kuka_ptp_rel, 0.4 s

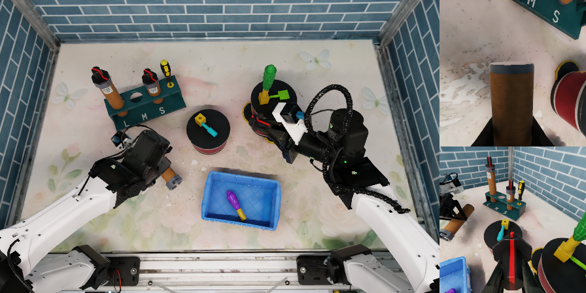R joints 14 67 38 6 -39 -19, 313 -116 213, 53 79 -31, 84 -54 6, 20. L joints -34 78 44 -30 -14 -75, 274 166 74, 48 -4 -88, 60 -71 36, 37. Camera 10 -12 845, 37 1 -93, 0 -100 -1

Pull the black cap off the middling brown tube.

R: GRIP(8.2)
L: PTP_REL {A1 0.38, A2 1.69, A3 -1.89, A4 -1.04, A5 2.03, A6 -1.50}
L: GRIP(26.5)
